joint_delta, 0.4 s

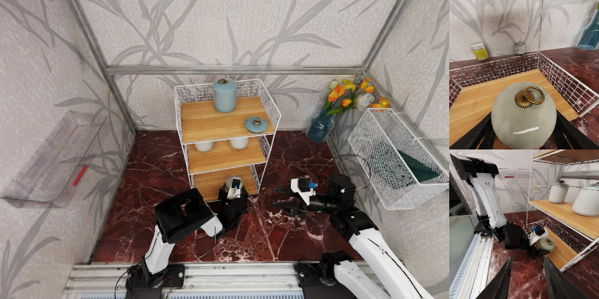R joints 10 43 30 -13 -61 -23, 189 -116 254, 26 94 -20, 96 -27 1, 48. L joints -58 116 39 56 -49 -12, 327 15 74, 96 -13 -25, -15 -99 -7, 74. Camera -118 66 880, 63 -1 -77, -1 -100 1

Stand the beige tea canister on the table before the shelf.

R521512489529523521499 L412388399508440470487
